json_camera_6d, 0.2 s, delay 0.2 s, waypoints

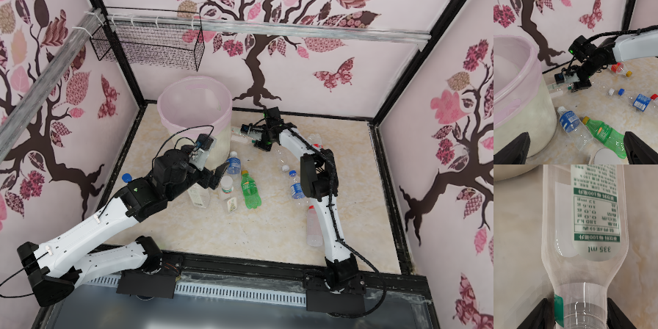R 49 -106 1143, -40 6 92, 29 -94 19, 48. L -97 -20 752, 52 -44 73, 80 55 -23, 84. Camera 935, 2 -54 -84
{"right": {"position": [0.049, -0.106, 1.143], "rotation": [-0.873, -0.336, -0.354, 0.286, -0.940, 0.187], "gripper": 0.048}, "left": {"position": [-0.097, -0.020, 0.752], "rotation": [0.301, -0.704, -0.643, 0.799, 0.555, -0.233], "gripper": 0.084}}

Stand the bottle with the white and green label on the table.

{"right": {"position": [0.049, -0.109, 1.143], "rotation": [-0.872, -0.332, -0.359, 0.284, -0.942, 0.180], "gripper": 0.031}, "left": {"position": [-0.094, -0.033, 0.736], "rotation": [0.268, -0.676, -0.686, 0.797, 0.555, -0.237], "gripper": 0.084}}
